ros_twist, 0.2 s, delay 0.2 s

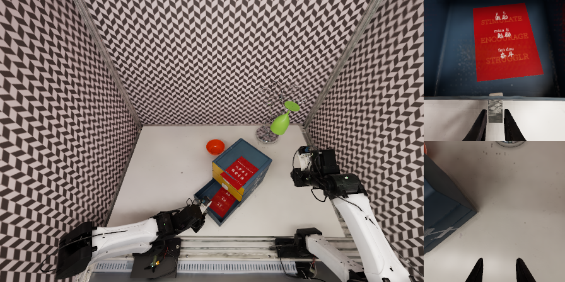R 234 -284 232, 56 6 -83, 9 -100 -1, 30. L 133 111 50, 47 -48 -74, -72 -70 -1, 17. Camera -113 55 889, 63 2 -78, 1 -100 -2

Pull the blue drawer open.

right_twist: {linear: {x: 0.000, y: 0.000, z: 0.000}, angular: {x: 0.00, y: 0.00, z: 0.00}}
right_gripper: {position: 0.030}
left_twist: {linear: {x: -0.025, y: 0.023, z: 0.001}, angular: {x: 0.08, y: 0.10, z: 0.01}}
left_gripper: {position: 0.015}
